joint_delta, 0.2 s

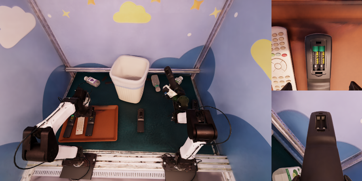R joints 1 100 33 72 -2 -55, 457 -298 205, 100 5 7, -3 -58 82, 48. L joints -1 79 52 -50 -1 -5, 271 302 98, 23 2 -97, 6 -100 0, 65. Camera -123 -55 895, 61 3 -79, 4 -100 -1

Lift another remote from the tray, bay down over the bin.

R505444461440530622456 L500500500500500500499
